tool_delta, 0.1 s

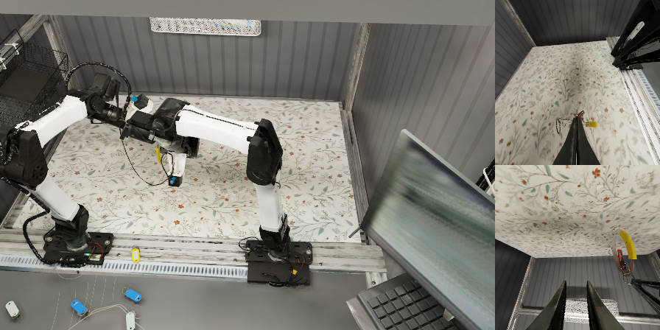R -175 796 808, 12 80 59, -98 2 18, 29. L -290 805 893, 86 52 3, -2 10 -100, 1. Camera 1045, 0 73 68, 100 0 0

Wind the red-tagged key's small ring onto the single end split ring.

R500500500500500500501 L462507468499469498499
